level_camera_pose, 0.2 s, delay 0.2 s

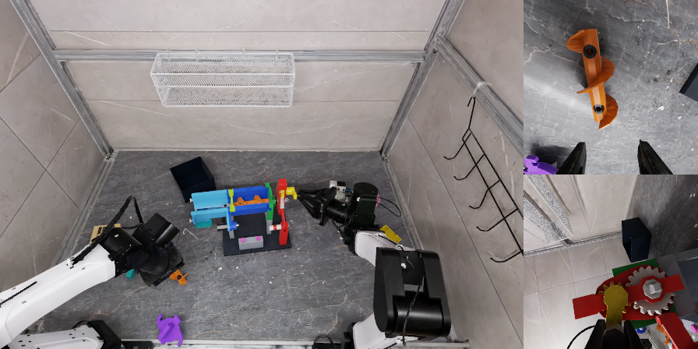R 120 685 498, -79 17 58, 2 97 -25, 16. L -242 769 313, 14 97 22, 79 -24 56, 44. Camera 873, 0 76 65, 100 0 0
R530671374421517558502597475016 L439692328514597522579476556044

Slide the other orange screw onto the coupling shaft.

R530671374421517558502597475013 L437696328512596527575473561044
